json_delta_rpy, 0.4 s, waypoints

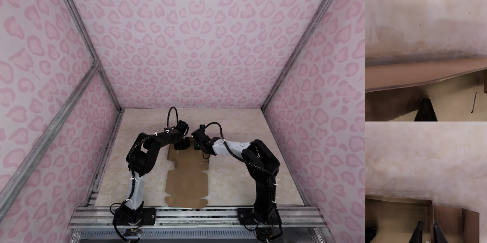R 403 -46 51, 63 3 -78, 2 -100 -2, 14. L 389 44 16, 18 -37 -91, -5 -93 37, 0. Camera -113 73 892, 63 0 -77, 0 -100 0

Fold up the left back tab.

{"right": {"position": {"x": -21.8, "y": -13.4, "z": 31.0}, "rotation": {"roll": -1.6, "pitch": 2.0, "yaw": 6.3}}, "left": {"position": {"x": -9.6, "y": 6.0, "z": -7.9}, "rotation": {"roll": 1.9, "pitch": 2.1, "yaw": 0.4}}}
